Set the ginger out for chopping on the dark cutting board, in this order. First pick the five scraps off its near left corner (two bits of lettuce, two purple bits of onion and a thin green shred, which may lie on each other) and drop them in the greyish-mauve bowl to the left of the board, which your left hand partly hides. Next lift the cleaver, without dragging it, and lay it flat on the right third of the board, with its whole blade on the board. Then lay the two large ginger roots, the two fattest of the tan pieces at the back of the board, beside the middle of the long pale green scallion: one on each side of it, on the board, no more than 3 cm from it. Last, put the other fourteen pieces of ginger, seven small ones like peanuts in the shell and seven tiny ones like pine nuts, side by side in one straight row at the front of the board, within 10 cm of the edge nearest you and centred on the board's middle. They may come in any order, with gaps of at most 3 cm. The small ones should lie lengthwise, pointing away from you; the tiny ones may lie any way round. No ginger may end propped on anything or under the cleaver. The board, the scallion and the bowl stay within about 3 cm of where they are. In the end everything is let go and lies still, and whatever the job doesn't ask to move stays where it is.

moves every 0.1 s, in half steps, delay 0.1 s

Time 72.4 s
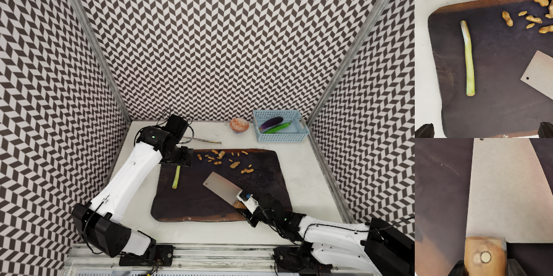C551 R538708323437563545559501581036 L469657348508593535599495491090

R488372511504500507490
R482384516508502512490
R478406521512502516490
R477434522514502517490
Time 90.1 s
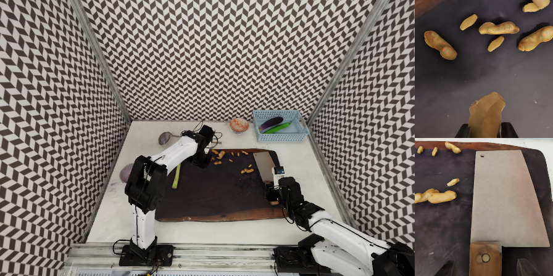C551 R576701345487561578599501516054 L491695364512598517592496462026

L432488501507480499490
L435490504510480499490
L432496498510480499490
L415502492507476499490
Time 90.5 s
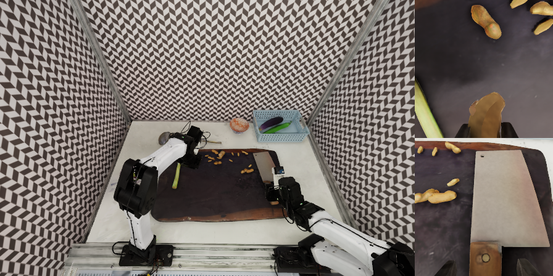C551 R576701345487561578599501516054 L479695363510598518596496472026

L432496498508480500490
L433496502510480499490
L432502498510480499490
L420508493510478499490
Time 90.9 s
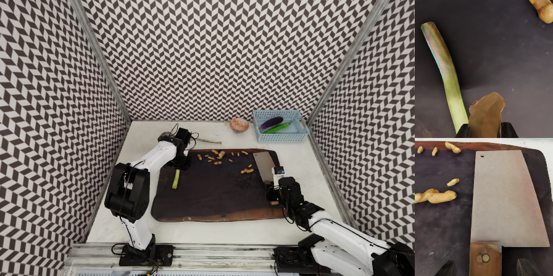C551 R576701345487561578599501516054 L468697362507598520598496482026

L432502498508480500490
L445502500510482499490
L455506501510484499490
L453510497508484500490
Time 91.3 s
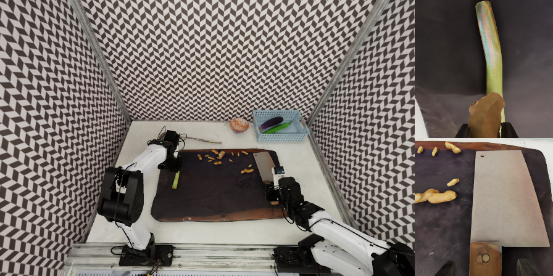C551 R576701345487561578599501516054 L458699361505598521600496493026

L459506500508486500490
L476508503510490499490
L490510504508494500490
L494512503508496500490
